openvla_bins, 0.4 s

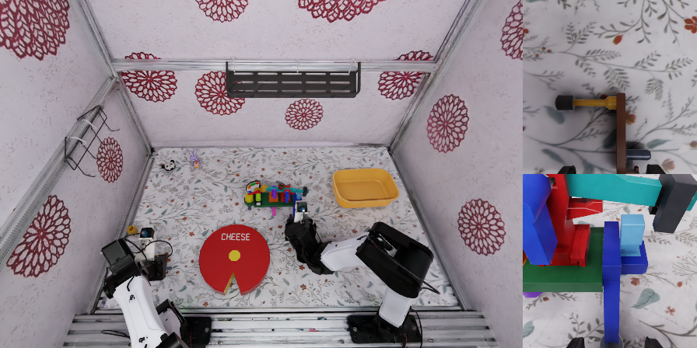R 129 159 939, -3 -45 89, 100 -1 2, 36. L -335 284 821, -5 14 99, 100 -3 6, 42. Camera 885, 0 -64 -77

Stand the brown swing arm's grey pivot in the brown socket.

128 128 128 128 128 128 108 129 128 128 127 129 128 125
